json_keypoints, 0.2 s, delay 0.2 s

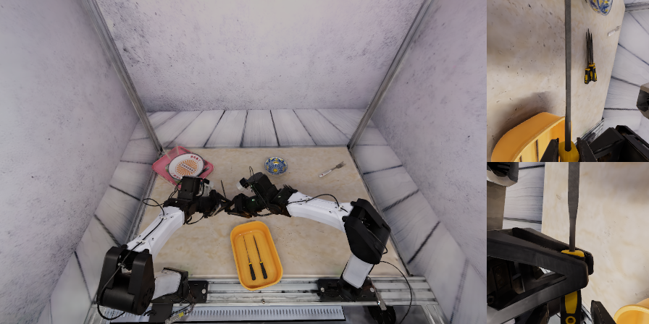R 249 117 161, 4 82 -57, 13 -57 -81, 32. L 283 133 154, 33 -74 -58, 17 -56 81, 13. Camera -133 60 888, 66 1 -75, -1 -100 -1
{"right": {"points": [243.4, 17.8, 229.2, 245.1, 131.2, 182.2, 252.0, 101.8, 140.1]}, "left": {"points": [244.1, 222.2, 224.2, 286.1, 123.7, 167.6, 280.4, 142.3, 140.7]}}

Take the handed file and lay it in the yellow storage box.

{"right": {"points": [242.6, -16.4, 248.6, 243.7, 95.6, 198.2, 251.2, 64.7, 156.9]}, "left": {"points": [239.0, 226.9, 230.1, 280.2, 131.9, 168.6, 276.9, 143.1, 152.4]}}
